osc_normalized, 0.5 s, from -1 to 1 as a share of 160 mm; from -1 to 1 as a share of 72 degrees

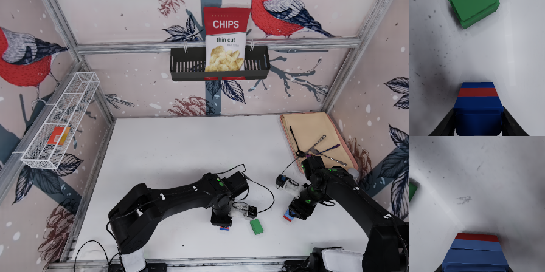R 199 -271 66, 4 15 -99, 76 -65 -7, 63. L 167 -5 58, -4 -18 -98, -98 17 0, 47. Camera -121 61 885, 64 0 -77, -2 -100 -2

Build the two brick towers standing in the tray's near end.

[0.229, 0.010, 0.061, 0.016, -0.127, -0.004, 0.51, 0.003, -0.002, 0.000, 0.003, -0.002, 0.000, 0.92]
